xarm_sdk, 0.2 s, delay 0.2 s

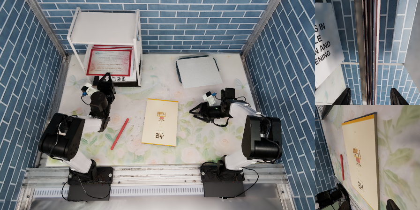R 281 -193 86, 19 79 -58, -13 -56 -82, 44. L 431 230 189, 100 -5 -3, 3 -1 100, 49. Camera -123 17 963, 46 -3 -89, -2 -100 2
right.set_servo_cartesian([280.8, -192.6, 86.3, -125.4, -0.1, -13.2])
right.set_gripper_position(406)
left.set_servo_cartesian([430.8, 229.9, 188.7, 91.8, -0.3, 87.3])
left.set_gripper_position(454)

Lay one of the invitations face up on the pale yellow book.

right.set_servo_cartesian([279.8, -191.4, 87.4, -124.8, 0.5, -13.1])
right.set_gripper_position(395)
left.set_servo_cartesian([432.7, 231.0, 189.8, 91.5, 0.0, 87.5])
left.set_gripper_position(441)
